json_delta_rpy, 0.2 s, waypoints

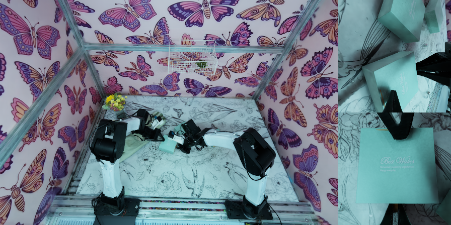R 311 16 25, 16 49 -86, 95 -30 0, 9. L 343 108 48, -3 -75 -66, -38 -60 70, 0. Camera -120 68 861, 64 1 -77, 2 -100 1

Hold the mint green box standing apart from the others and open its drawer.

{"right": {"position": {"x": -1.7, "y": -3.1, "z": 0.0}, "rotation": {"roll": 0.0, "pitch": 0.5, "yaw": 0.8}, "grip": 0.05}, "left": {"position": {"x": -1.8, "y": 4.5, "z": -5.5}, "rotation": {"roll": 2.1, "pitch": 0.5, "yaw": 0.4}}}
